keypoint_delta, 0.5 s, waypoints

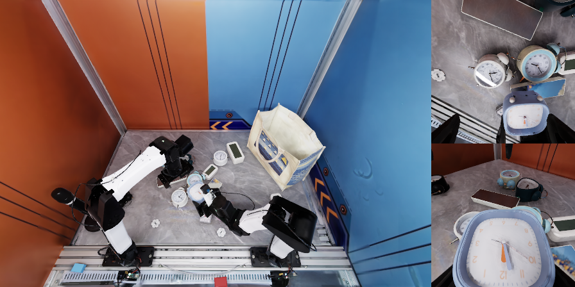R -66 805 354, -65 38 66, 71 1 70, 87. L -167 719 397, 0 100 6, 76 -4 65, 94. Camera 901, 0 76 65, 100 0 0

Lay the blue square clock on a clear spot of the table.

R637505545514494504444491460 L398476466463495536454487532
